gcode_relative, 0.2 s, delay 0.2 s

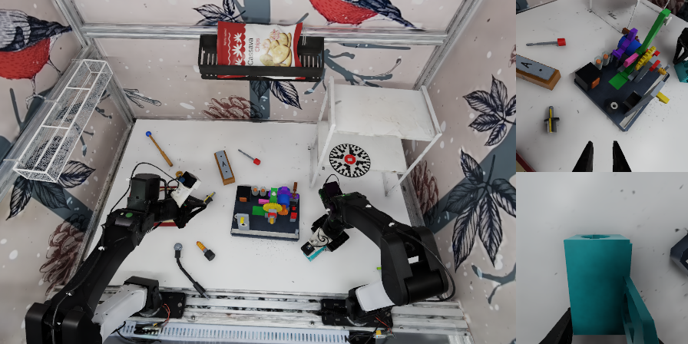R 205 -221 26, -10 12 -99, 77 64 0, 47. L 256 166 171, 45 -68 -58, -75 -64 17, 16. Camera -108 -19 932, 54 2 -84, 4 -100 0

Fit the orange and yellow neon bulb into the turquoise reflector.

T1 G91 G1 X0.2 Y-0.1 Z-0.4 A0.0 B0.0 C0.0 S42.7
T2 G91 G1 X0.0 Y0.0 Z0.0 A0.0 B0.0 C0.0 S14.8
